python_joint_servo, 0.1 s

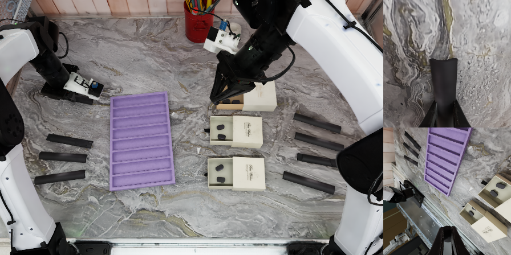R joints 26 120 122 -91 -37 3, 311 -38 213, -26 55 -80, 32 -73 -61, 11. L joints 9 130 101 -61 1 111, 431 365 13, 0 0 -100, -97 23 0, 20. Camera 29 8 693, 40 1 -92, 0 -100 -1
right.servo_j([0.460, 2.087, 2.132, -1.584, -0.641, 0.047])
right.gripper.move(0.011)
left.servo_j([0.149, 2.274, 1.769, -1.063, 0.011, 1.936])
left.gripper.move(0.020)

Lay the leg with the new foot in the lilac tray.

right.servo_j([0.469, 2.051, 2.069, -1.545, -0.637, 0.060])
right.gripper.move(0.000)
left.servo_j([0.150, 2.275, 1.757, -1.059, 0.010, 1.937])
left.gripper.move(0.000)
